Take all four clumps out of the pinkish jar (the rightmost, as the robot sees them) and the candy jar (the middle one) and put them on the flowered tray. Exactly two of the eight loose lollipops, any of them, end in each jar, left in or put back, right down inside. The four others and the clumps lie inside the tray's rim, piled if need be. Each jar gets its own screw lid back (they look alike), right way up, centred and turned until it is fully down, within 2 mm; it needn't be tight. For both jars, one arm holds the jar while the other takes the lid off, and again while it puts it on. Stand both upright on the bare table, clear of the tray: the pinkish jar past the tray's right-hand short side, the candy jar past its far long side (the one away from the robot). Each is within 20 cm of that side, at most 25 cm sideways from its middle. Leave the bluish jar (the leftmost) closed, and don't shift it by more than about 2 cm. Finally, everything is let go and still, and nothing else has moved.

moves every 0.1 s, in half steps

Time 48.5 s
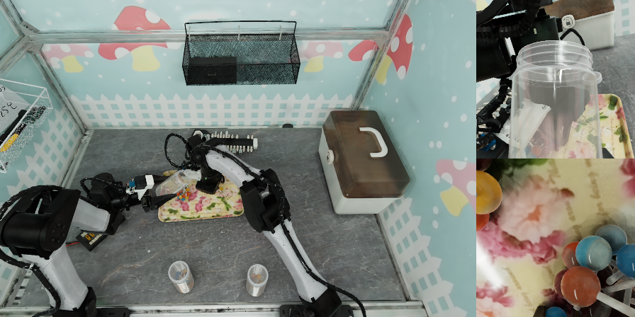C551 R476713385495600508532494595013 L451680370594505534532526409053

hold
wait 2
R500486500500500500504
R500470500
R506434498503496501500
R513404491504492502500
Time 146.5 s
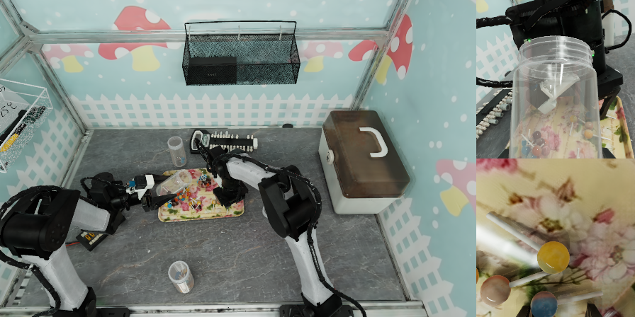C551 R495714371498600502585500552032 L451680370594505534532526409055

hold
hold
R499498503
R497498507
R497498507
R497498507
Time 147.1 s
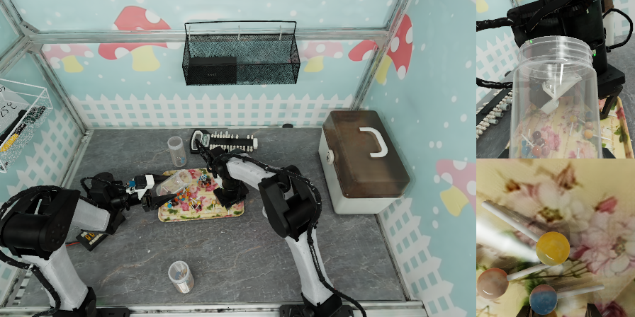C551 R495714370499600501585500552032 L451680370594505534532526409055

R497498507503500501476
R496498505503500501476
R496498505503500501488
R497498507
R498498504
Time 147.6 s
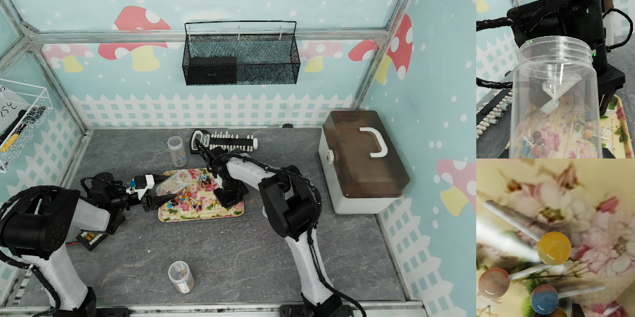C551 R495714370499600500585501552013 L451680370594505534532526409055

R498498504
R498482504500500500504
R498468504
R491432504500498507500
R487404499499496513500
R477392491499490527500
R465388487497484540500
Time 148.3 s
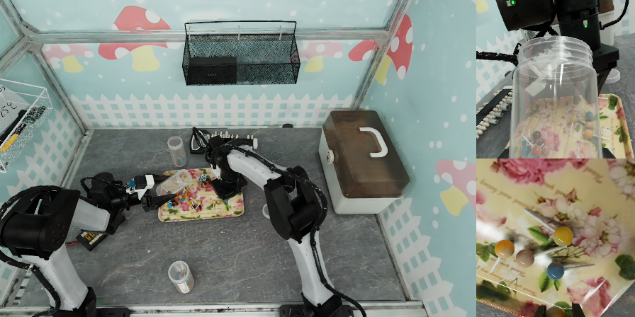C551 R492701372492600503584505554013 L451680370594505534532526409055

R458396482494480547500
R452404486492478550500
R449410483492478553500
R445408481493476555500
R445400481494476557500
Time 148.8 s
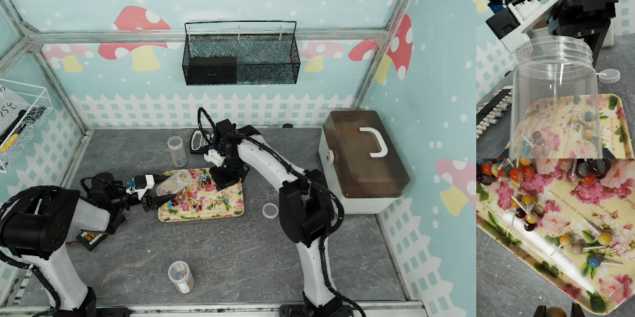C551 R485685371465594499574529561013 L451680370594505534532526409055

R441394483495476558500
R441390483496476560500
R443392482496476560500
R444390479496474560500
R445388478497474562500
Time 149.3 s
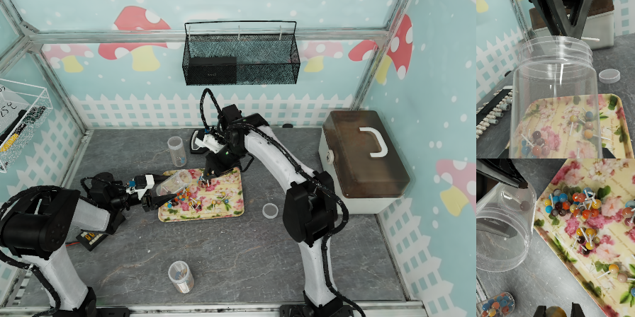C551 R476668371438578493554550568013 L451680370594505534532526409055

R446408480497478554500
R452436481496480545500
R455452486498484537500
R461460492500486533500
R467474497502490525500
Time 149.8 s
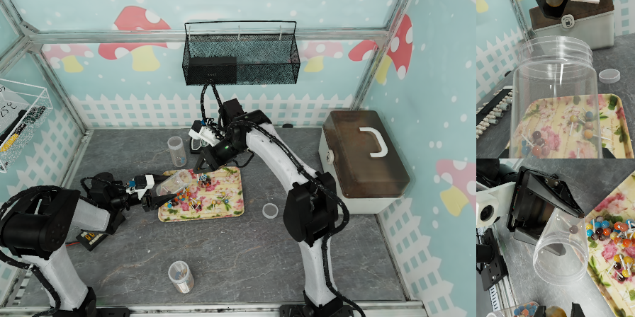C551 R470659369424563486537560570013 L451680370594505534532526409055

R473488499500492519500
R475498497500494514500
R477508494498494511500
R476512492497494509500
R478506493497496509500
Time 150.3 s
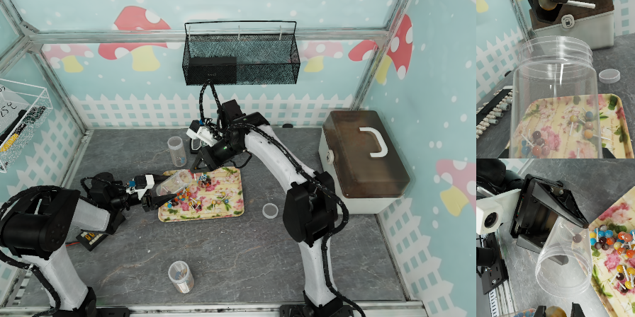C551 R468660369422561487535560572013 L451680370594505534532526409055

R481500493497496509500
R486498493495496508500
R487496494497496507500
R488496493497496507500
R487494492497496507500
R488496493497496507500
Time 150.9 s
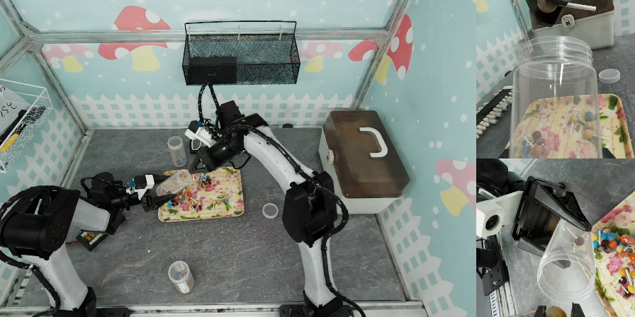C551 R467660369421560486534561572013 L451680370594505534532526409055

R492498495497496507500
R496500498
R498504501
R501506502
R501508502
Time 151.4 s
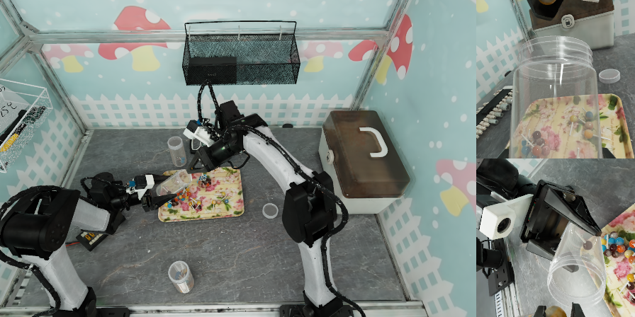C551 R466659368420558484531563572013 L451680370594505534532526409055

R501508502
R502508503
R502508503
R501506502
R501506502
R501504502
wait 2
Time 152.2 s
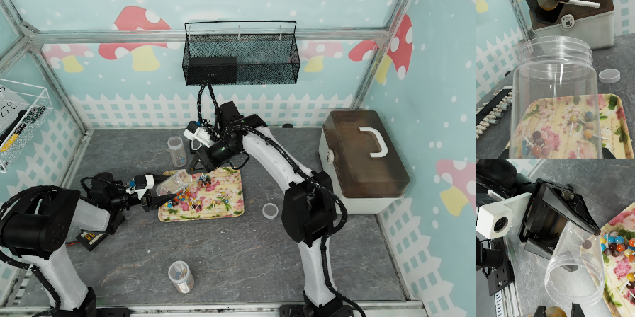C551 R465660368420558484531563571013 L451680370594505534532526409055

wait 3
R493510500499498498500
R486518500498498497500
R481526500497496495500
R475524497498494497500
R479510497
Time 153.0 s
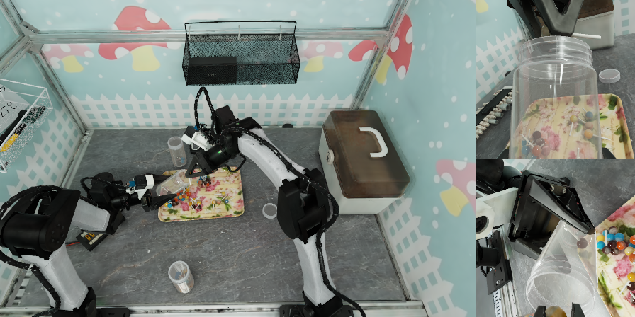C551 R463666369422559480532565569013 L451680370594505534532526409055

R486496497
R493486500506498501514
R496484500506500501510
R496486500506500501505
R496486500
